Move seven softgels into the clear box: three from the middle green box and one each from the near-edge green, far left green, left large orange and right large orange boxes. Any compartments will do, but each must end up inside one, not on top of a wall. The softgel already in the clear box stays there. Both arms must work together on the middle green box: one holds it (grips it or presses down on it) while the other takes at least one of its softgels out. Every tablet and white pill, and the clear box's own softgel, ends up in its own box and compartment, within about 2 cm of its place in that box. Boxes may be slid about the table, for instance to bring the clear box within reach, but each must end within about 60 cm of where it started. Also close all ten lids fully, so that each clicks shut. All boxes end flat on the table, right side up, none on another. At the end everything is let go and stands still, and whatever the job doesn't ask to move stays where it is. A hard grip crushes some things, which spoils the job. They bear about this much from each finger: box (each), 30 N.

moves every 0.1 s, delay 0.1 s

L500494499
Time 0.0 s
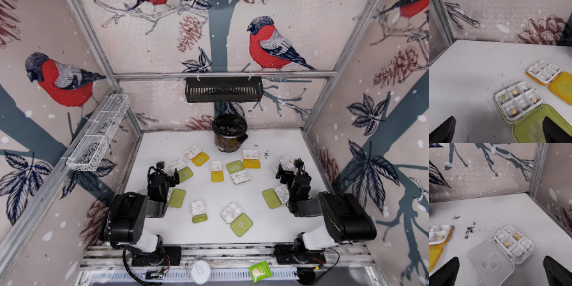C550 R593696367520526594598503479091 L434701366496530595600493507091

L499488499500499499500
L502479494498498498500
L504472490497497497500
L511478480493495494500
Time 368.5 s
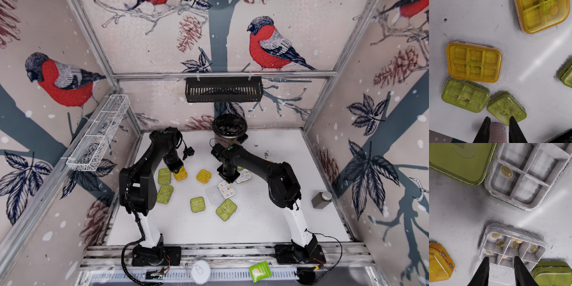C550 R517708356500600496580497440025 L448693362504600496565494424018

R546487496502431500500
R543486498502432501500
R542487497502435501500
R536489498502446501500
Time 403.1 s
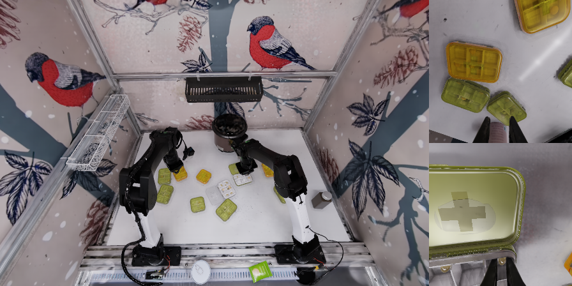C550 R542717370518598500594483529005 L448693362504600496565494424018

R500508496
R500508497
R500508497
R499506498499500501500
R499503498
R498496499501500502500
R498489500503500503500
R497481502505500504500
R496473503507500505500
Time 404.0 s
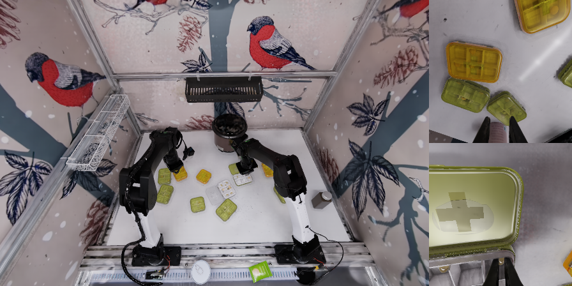C550 R542717370518598500594483529004 L448693362504600496565494424018

R496471503507500505500
R496469504508500505500
R496469504507500505500
R495470504507500505500
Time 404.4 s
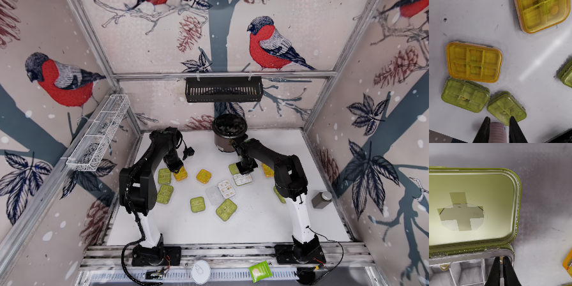C550 R542716370517598501594483528002 L448693362504600496565494424018

R495471504507500505500
R495471503507500505500
R495471504507500505500
R495471503507500504500
R495474503506500504500
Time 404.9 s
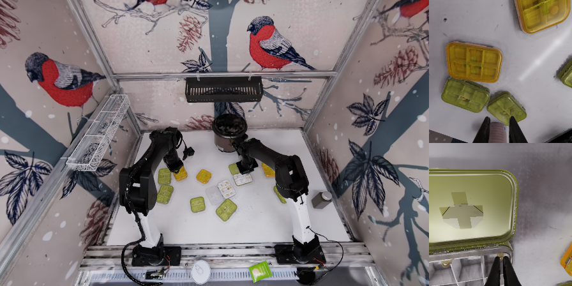C550 R541713371516599503595484528002 L448693362504600496565494424018

R496481502504500503500
R498491501
hold
hold
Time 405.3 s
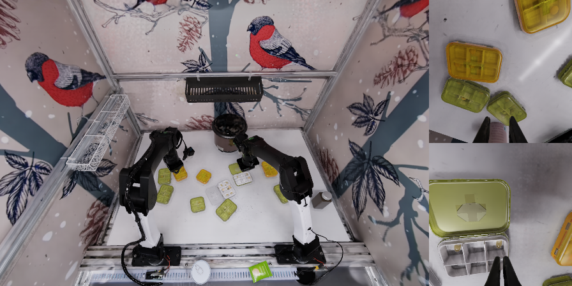C550 R541708372513599507595485527002 L448693362504600496565494424018

hold
R499501499500499501512
R499501498501499502512
R499501497504498505506
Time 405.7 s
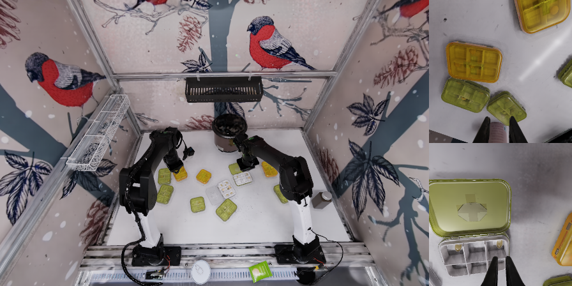C550 R541709371513599507595486527013 L448693362504600496565494424018

R499500496507498507500
R498497499509498508500
R496494505511498509500
R496497509510498507500
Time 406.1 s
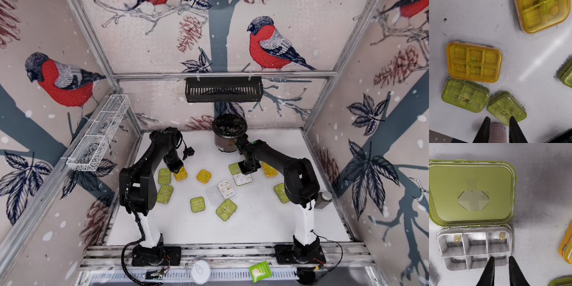C550 R541709367507599511595490528013 L448693362504600496565494424018

R497501508507499505500
R497506508504499502500
R498510506501499501500
R499511504
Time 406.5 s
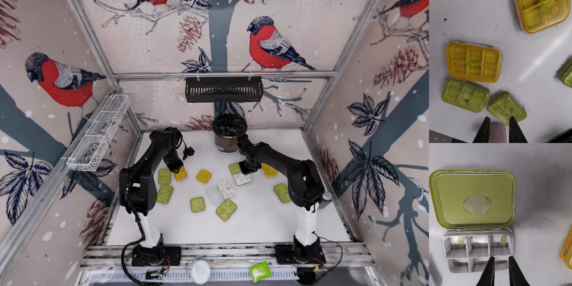C550 R541709368504599515596492528013 L448693362504600496565494424018

R500513503
R501513503
R501513501
R501513501
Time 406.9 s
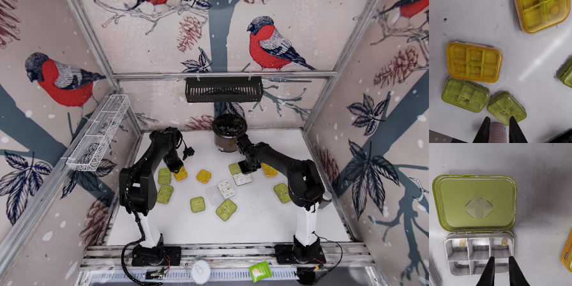C550 R541709369503599516596492528013 L448693362504600496565494424018

R501513500
R501513500
R501512500
R501512500
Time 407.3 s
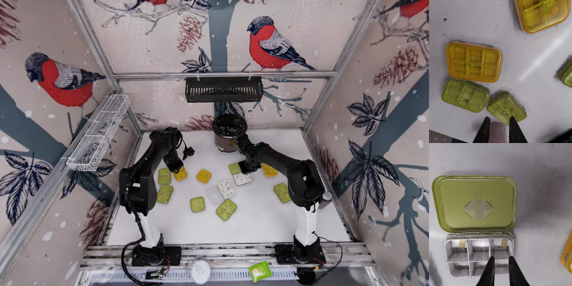C550 R541710369503599516595492529013 L448693362504600496565494424018

R501509500
R501505500
hold
hold
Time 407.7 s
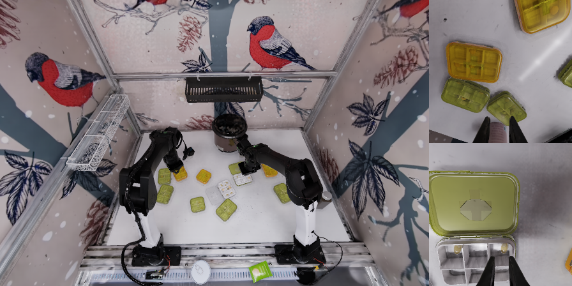C550 R541712369504599515595492529013 L448693362504600496565494424018

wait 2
R500501500499501499500
R500503500
R500506500498501498500
R499508501498501498500
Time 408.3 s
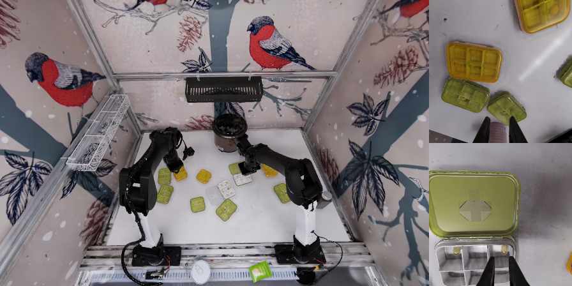C550 R541714369504599514595492529013 L448693362504600496565494424018

R499507502
R498504503499501499500
R498498504
R498497504
